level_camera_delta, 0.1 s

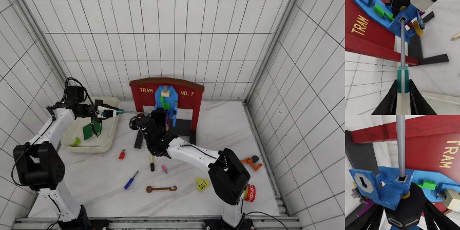R -56 650 538, 8 30 95, 5 -95 30, 70. L -274 654 575, 75 50 42, -8 71 -70, 22. Camera 880, 0 76 64, 100 0 0

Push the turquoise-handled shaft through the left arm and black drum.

R497504509500500498459 L500500500500500500478
